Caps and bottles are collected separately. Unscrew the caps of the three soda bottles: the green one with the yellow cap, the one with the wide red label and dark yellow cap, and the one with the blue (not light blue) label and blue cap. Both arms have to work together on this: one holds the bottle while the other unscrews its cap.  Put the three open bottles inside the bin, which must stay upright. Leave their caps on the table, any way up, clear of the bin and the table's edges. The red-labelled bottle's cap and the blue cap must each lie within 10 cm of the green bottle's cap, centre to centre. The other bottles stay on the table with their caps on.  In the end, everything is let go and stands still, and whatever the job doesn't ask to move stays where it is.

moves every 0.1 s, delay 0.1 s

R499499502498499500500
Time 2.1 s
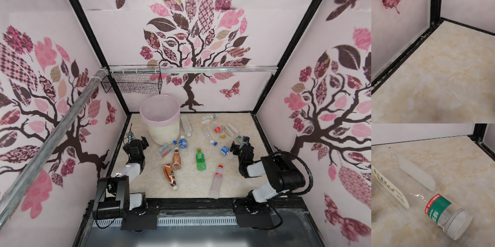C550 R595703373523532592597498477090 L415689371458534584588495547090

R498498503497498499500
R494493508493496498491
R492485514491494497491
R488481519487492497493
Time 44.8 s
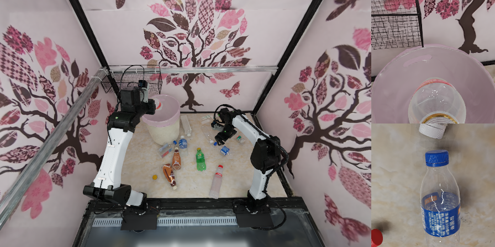C550 R563692370500600501575499566087 L456615382515542589598501483023

R506509499495493497500
R506509499495495497500
R504508498495497498500
R503508498495498498500
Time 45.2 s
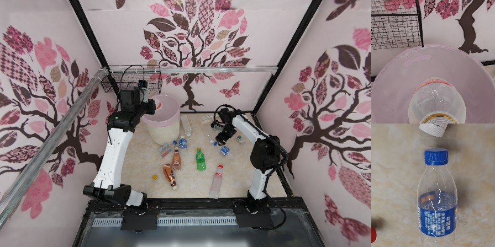C550 R564693370501600501572499570087 L456615382515542589598501483023

R503508498495499498500
R503508498495499498500
R503507498496499498500
R503504498497499499500
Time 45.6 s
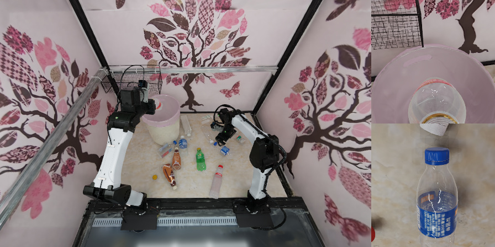C550 R564694370502600498571500570087 L456615382515542589598501483023

R502501498
hold
hold
hold
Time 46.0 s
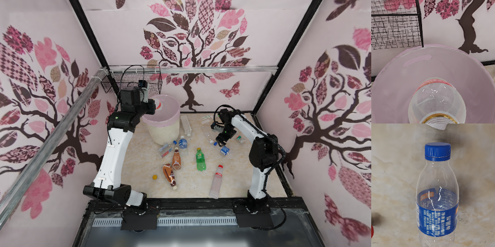C550 R565695370502600496571501571087 L456615382515542589598501483023

hold
R502503498 L501505505499500500490
R505507496 L502511509498500500490
R510515492 L503523517495500501490
R514522488 L504534522493500502490
R514519488 L505539523491500502490
R512516492505500501500 L505545523490500502490
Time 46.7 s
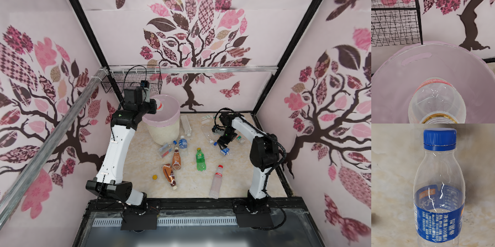C550 R568702366503600491571504570087 L456620387515546588598500483023

R511516495506500501500 L505545523490500502490
R511519495506500501500 L505546522489500503490
R508521498505500501500 L506546523489500503490
R505522500505500501500 L506548523489501503490
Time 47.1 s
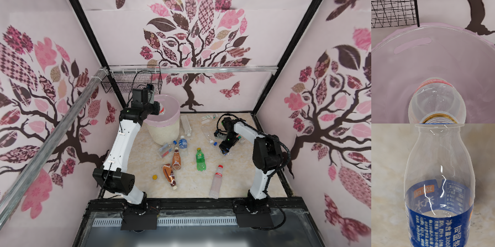C550 R572709363503600492571504570087 L457632394514555582599500483023

R503520502506500501500 L505545521489500503490
R502520502505500501500 L505543521490500503490
R501519501504500501500 L505543520490501503490
R501518502503500501500 L505539520491501503490
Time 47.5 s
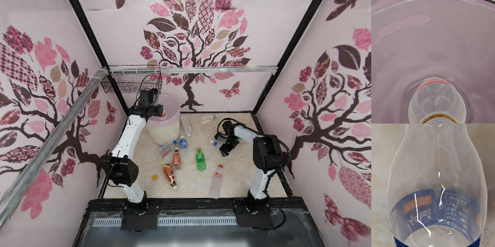C550 R573716362503600494571502570087 L459647401513565575599500483023

R500517501 L506537519492501503490
R501516499 L507537519492501503490
R501515497 L507535517492501503490
R501512496 L508537517492501503490
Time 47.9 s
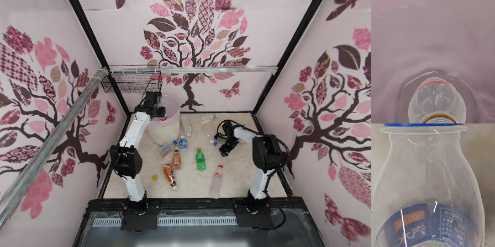C550 R573719364502600497571501570087 L459660408512572568598500483023

R501509495 L509539515491502503490
R502508495 L510537512492502503490
R502507494 L507537512492501503490
R502507494 L504534511493500502490
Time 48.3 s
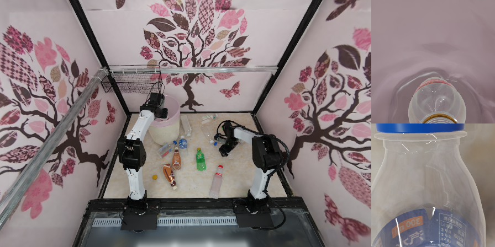C550 R573720364502600497571500570087 L461671414511577562598500482023

R501506495 L502530511494499502490
R500503498 L501523507495499502490
R500502499500500500460 L498519506496498501490
R500501499500500500460 L496515504497498501490
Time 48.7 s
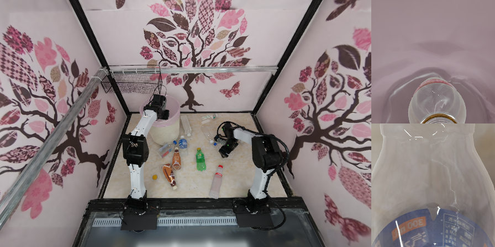C550 R573722363502600496571501570078 L462680418511580558598500482023

R500501499500500500477 L495514504498498500490
R500500499500500500491 L494514504498497500490
R500500499500500500491 L493514504497497500490
R500500499500500500491 L494516502497497500490
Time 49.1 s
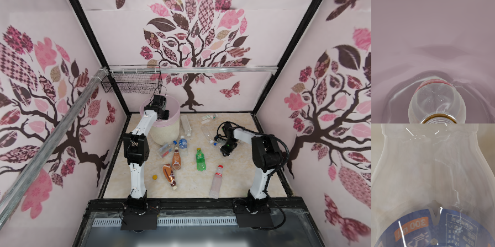C550 R573722363502600496571501570055 L461682419510580559598500482023

L496516500496498501490
L497515497496498501490
L497516496496498501490
L497515496496498501490
